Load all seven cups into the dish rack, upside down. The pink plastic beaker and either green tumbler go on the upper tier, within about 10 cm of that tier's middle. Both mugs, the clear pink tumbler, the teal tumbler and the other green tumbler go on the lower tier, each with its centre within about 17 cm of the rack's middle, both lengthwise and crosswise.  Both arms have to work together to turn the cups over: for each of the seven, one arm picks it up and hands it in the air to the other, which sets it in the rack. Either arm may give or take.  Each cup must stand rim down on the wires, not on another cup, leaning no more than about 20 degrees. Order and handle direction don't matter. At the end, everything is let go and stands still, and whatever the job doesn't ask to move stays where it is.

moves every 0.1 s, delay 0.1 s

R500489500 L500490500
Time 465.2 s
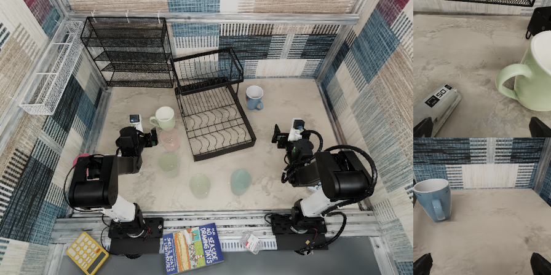C559 R580702382505516599600500495093 L425711387501546589600496501093

R500478500 L500479500
R499463501500500500500 L500460499501502500500
R499455504500499500500 L500443501502503500500
R497459505494498500500 L502432497501507501500
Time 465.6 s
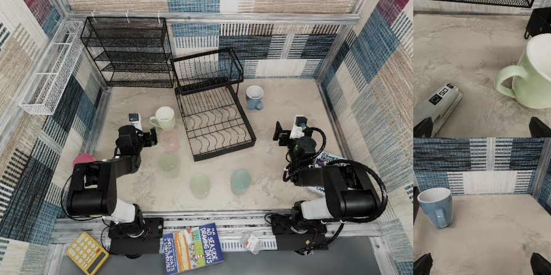C559 R580693382505513599600500495093 L425706386501547588600496501093

R496468506488498499500 L503434491498510501500
R491483509483496499500 L509449481494515502500
R487495511480495498500 L515463475492518502500
R486506511480495498500 L518477473491519502500
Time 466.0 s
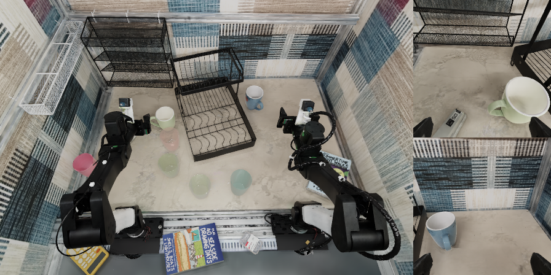C559 R580676386504515599600500495093 L425682386507542590600497493093

R478516516478493498500 L525485470491521501500
R472521522478492498500 L532486468493522501500
R470521524480492498500 L534485469495521501500
R470520524482493498500 L535483468498520502500
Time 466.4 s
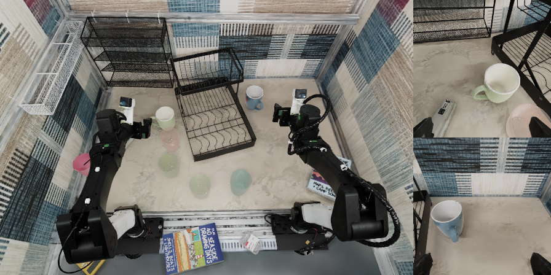C559 R573680394498537593600499502093 L431677376523550583597497475093

R470519524483494498500 L537483468499520502500
R469518527484494498500 L539483467499520502500
R476513519488495499500 L529485475500516501500
R478513517488496499500 L527481476500516501500
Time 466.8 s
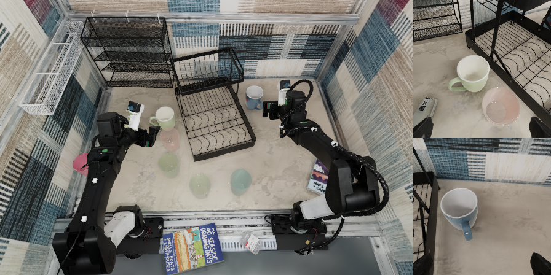C559 R565685402494550586600498508093 L440674368535552578592497460093

R477513519486496499500 L527478474500516501500
R473512525485496499500 L531473471500518502500
R478511517488496500500 L525476476502514501500
R485514510490497500500 L519478479501510501500
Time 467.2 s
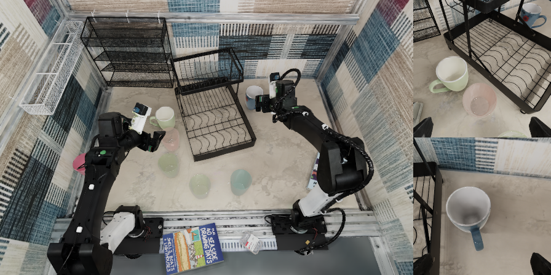C559 R559689410492560579599498512093 L448669361545554571585498448093

R490516507491498500500 L515482482500507500500
R489514511493498500500 L514480484501506500500
R489512511495498501500 L511479487502504500500
R490509509496499501500 L509481489502503500500
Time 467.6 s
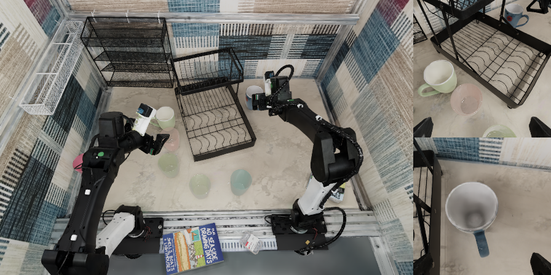C559 R557694413491567574599498514093 L453665357550554567581497442093

R490505508497499501500 L507483491
R490503508498499501500 L505484492
R490503507498498501500 L504484492501501500500
R490503507498498501500 L504483493
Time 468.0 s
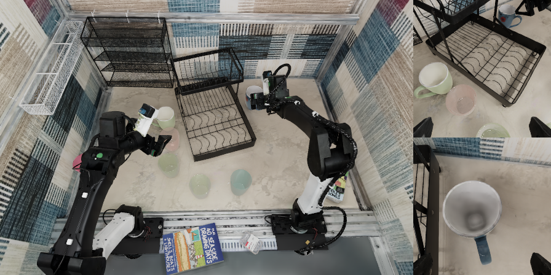C559 R557696416491569571599498514093 L455663354551555566580498440093

R490504507497498501500 L505483493
R491502505 L504487495
R492501502 L502490496
R493500500 L500491498
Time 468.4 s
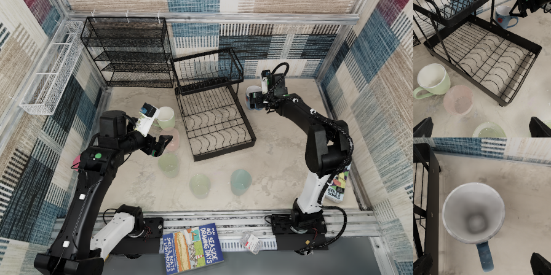C559 R556698418491571570599499514093 L456661353552555565579498439093

R493500501 L500490498
R493499501 L501489498503501499500
R493499501 L501489498503501499500
R494499501 L501490498503501499500
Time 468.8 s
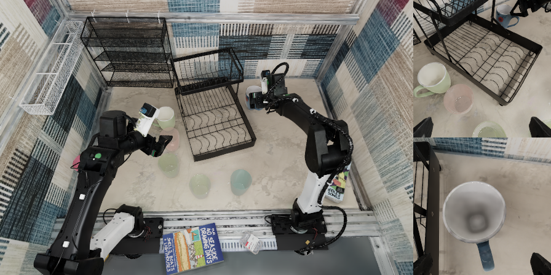C559 R555698418490571570599499515093 L456660353551555566580498439093

R495500501 L501493498
R498501501 L501497499
hold
hold
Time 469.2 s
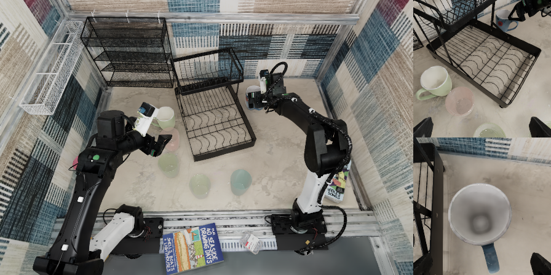C559 R554698418489571569599500516093 L456658352552554567579499439093

hold
hold
hold
hold
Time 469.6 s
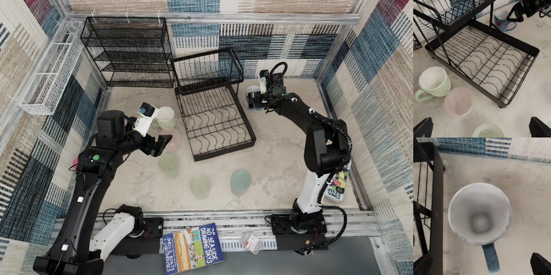C559 R554698418489571569599500516093 L456658352553553566579498439093

R497508509
R494516519
R493525527
R492528531
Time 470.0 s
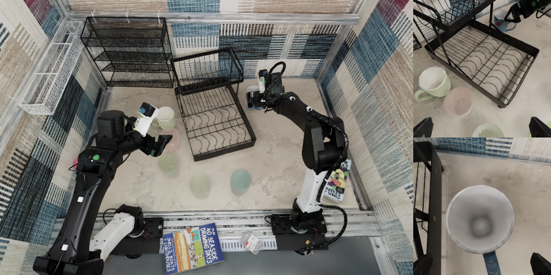C559 R553703422489573568599500516093 L456658352553553566579498439093

R493523529
R493516528504500501500
R495507522505500501500
R496503518505500501500
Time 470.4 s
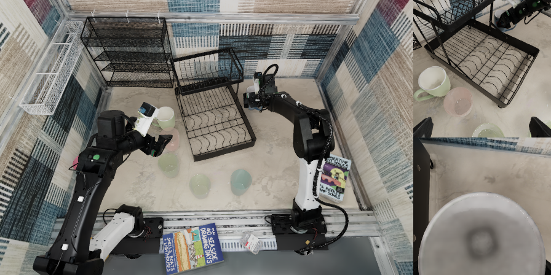C559 R552712429490574567599500516093 L456658352553554566579498439093

R497499513504500501500
R498498510504500501500
R499498507503500501460
R499498505503500500460
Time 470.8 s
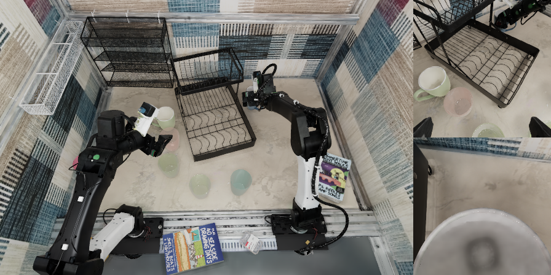C559 R551713432489572568599500515080 L456658352553554566579498439093

R499499504502499500460
R500499504502500500460
R500499504502500500460
R500487504 L507500501499500495500
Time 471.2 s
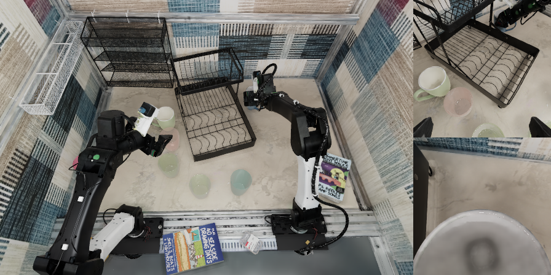C559 R551713432489572568599500516080 L456658352553554566579498439093

R501476503502500501490 L515501501497501489500
R504462501503500505490 L516501502496501484500
R506448499504500508490 L514504502495501482500
R508437499506500511490 L510507501494501482500
